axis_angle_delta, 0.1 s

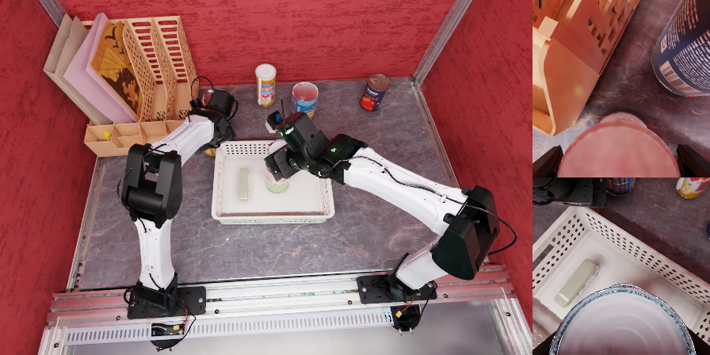R 323 -16 182, 52 34 -78, 54 -84 1, 75. L 481 199 52, 43 25 -87, 48 -88 -2, 90. Camera -81 43 853, 46 -2 -89, -6 -100 -1

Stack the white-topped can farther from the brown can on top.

right position: 0.8 0.3 -0.6; rotation: 0.07 -0.45 -0.89 0.2; gripper: 4.0
left position: 0.0 0.0 0.0; rotation: -0.94 -0.13 -0.32 0.1; gripper: 9.1
